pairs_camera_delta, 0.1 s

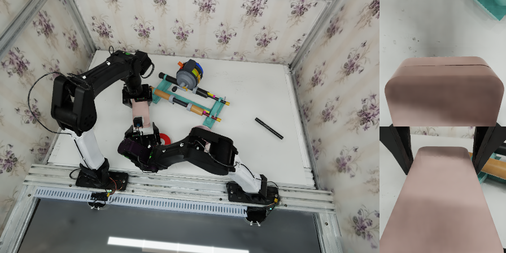R -201 0 872, -16 -70 70, 99 -13 10, 83. L -218 -97 890, -2 50 86, 99 -13 10, 70. Camera 839, 2 -50 -87

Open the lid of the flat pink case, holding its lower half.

R: position x=-3 y=-1 z=-2 rotation rx=-0.2 ry=-0.7 rz=+0.0 grip=+1 | L: grip=-6
